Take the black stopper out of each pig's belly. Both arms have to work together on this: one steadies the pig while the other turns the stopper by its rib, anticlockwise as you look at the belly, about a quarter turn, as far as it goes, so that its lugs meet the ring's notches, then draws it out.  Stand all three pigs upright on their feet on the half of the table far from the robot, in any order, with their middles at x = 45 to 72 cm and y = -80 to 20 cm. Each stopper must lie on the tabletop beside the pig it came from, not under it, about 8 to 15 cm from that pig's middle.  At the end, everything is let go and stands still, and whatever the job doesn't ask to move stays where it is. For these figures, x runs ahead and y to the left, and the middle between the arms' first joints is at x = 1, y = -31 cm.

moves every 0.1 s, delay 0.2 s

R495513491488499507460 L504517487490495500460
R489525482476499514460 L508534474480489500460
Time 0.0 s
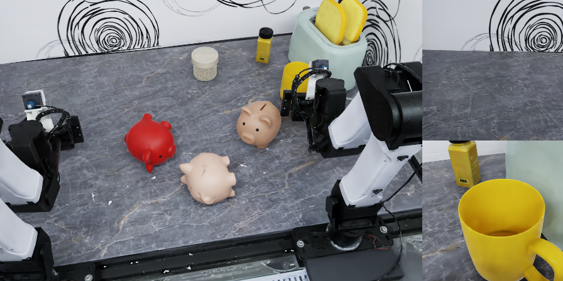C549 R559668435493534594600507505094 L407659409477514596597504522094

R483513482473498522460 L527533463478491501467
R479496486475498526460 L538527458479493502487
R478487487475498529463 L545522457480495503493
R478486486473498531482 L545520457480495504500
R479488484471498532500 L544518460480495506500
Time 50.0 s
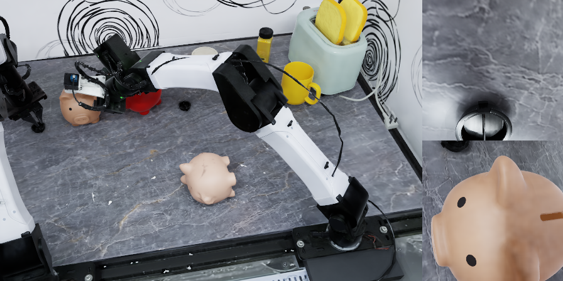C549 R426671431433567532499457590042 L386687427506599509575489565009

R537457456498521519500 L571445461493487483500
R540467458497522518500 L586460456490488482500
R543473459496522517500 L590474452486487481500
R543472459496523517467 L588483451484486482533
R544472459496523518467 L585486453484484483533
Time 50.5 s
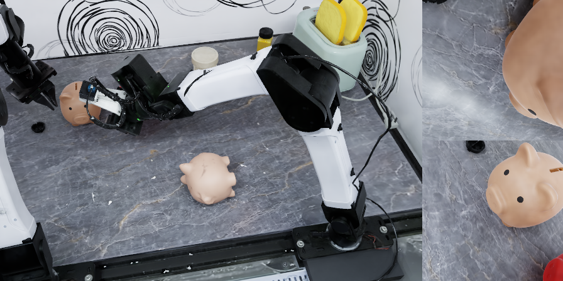C549 R443660407433560543523462589042 L408664418523597508563479575009

R545473459496524518482 L586487455484484484518
R548477459496524517500 L586487457485484484500
R550480460496525517500 L586488459485485485500
R552483461496525516500 L586490460485485485500
R552486460497523515500 L581491463485487486500
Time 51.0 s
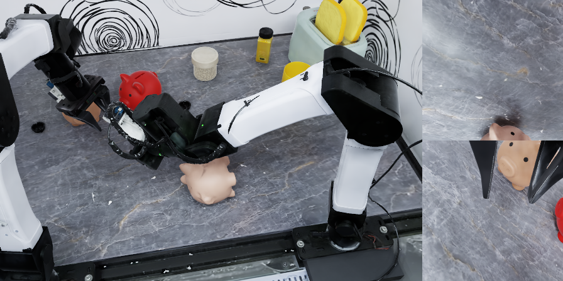C549 R458656387435554553544470585008 L439661403537593495551484584042

R552488459497521514500 L575492465485488487500
R545491463497517512500 L561493470486490489500
R539491468498514510500 L549494473488492491500
R531493482499512507500 L533494480491494493500
R525496491500509505500 L522494485493495494500
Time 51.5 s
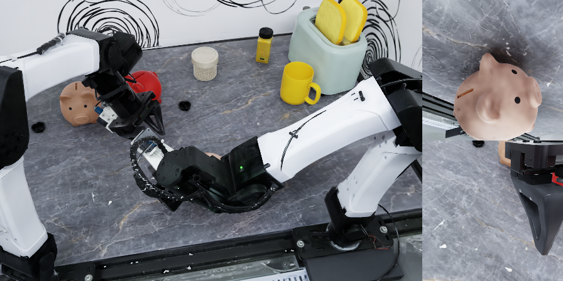C549 R473650362435545561561484577008 L473660387549585483542494591042

R519497502501508503500 L511493491495496495500
R515497507501507502500 L506494492497497496500
R513498508501506502500 L503494493498499497500
R511497508501505502500 L502494493498499497500
R510497507501504502500 L502494493498500497500
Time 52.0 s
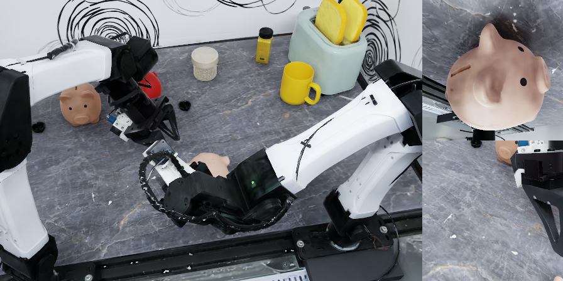C549 R477649356436544564566488574008 L480660385553583482537497593042

R510497506502503501500 L501494493498500497500
R509498505502503501500 L501495494
R506500504 L500497495
R503501502 L500499496
L499501497
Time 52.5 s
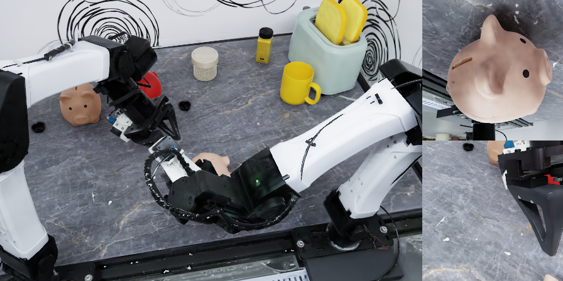C549 R479648357438542566569488572008 L480658384555581482537496593042

L499501498
hold
hold
hold
hold
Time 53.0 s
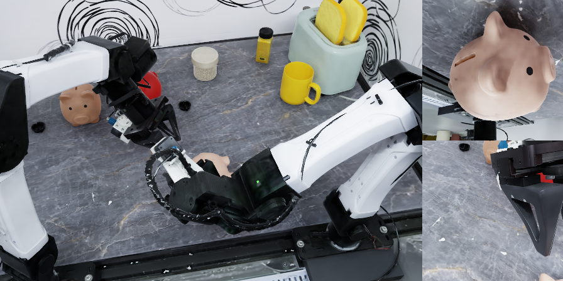C549 R480648358438541567569488571008 L480658383556581481537497593042

hold
L504512504502500500500
L507523508503499500500
L510533506
L512538505502499501500
L512537503501500501500
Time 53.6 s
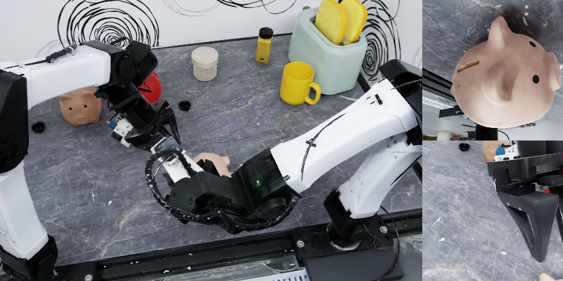C549 R480648358438541567569488571008 L480660382555581480537498593042

L512534503500500502500
L509526504
L507520505
L504515506
L502513506
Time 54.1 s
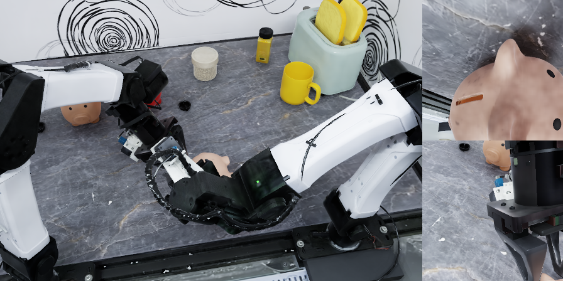C549 R480648358438541567569488571008 L484671380555581478537499593042

L501511506
L500511505
L500511505
L500511505
L500510504
